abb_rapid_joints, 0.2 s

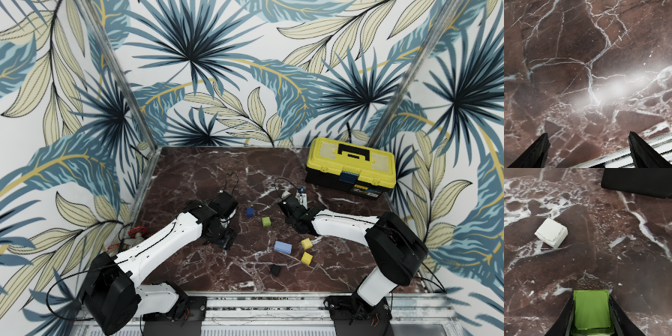R joints 41 96 50 -17 35 41, 332 -140 52, 64 -18 -75, -18 -98 8, 31. L joints -38 74 56 -62 -3 -12, 197 164 110, 15 -6 -99, -43 -90 -1, 78. Camera -111 60 885, 63 -1 -78, -1 -100 1
T_ROB_R: MoveAbsJ [40.8,96.3,50.4,-17.3,34.7,41.2], vmax, fine, tool0;
T_ROB_R: g_MoveTo 30.7;
T_ROB_L: MoveAbsJ [-37.6,74.5,55.7,-61.5,-3.0,-12.3], vmax, fine, tool0;
T_ROB_L: g_MoveTo 77.6;

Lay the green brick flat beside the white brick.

T_ROB_R: MoveAbsJ [42.1,96.0,39.7,14.0,43.3,30.2], vmax, fine, tool0;
T_ROB_R: g_MoveTo 14.3;
T_ROB_L: g_MoveTo 78.4;
